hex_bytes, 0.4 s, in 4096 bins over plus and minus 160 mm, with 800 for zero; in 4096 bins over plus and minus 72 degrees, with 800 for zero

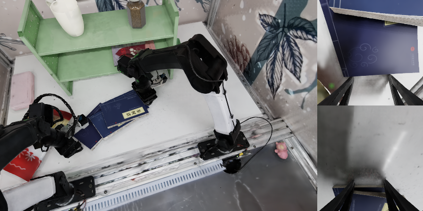R -59 701 436, 2 100 3, 57 2 -82, 62. L -338 701 221, 15 98 16, 74 0 -67, 76. Camera 714, 0 87 49, 100 0 0

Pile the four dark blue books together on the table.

6977B38127FD7A37D55298008008008008008002C2
